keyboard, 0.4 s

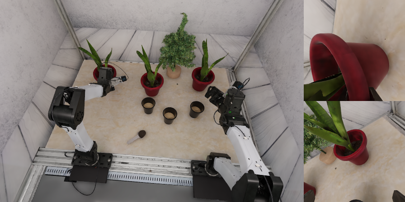R 344 657 477, 9 43 90, 84 45 -30, 96. L -263 774 654, -15 63 76, 24 77 -59, 22. Camera 881, 1 84 55, 100 -1 0

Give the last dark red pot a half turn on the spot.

R> x1 L> d20 f2 w1 k1 q18 j2 x15
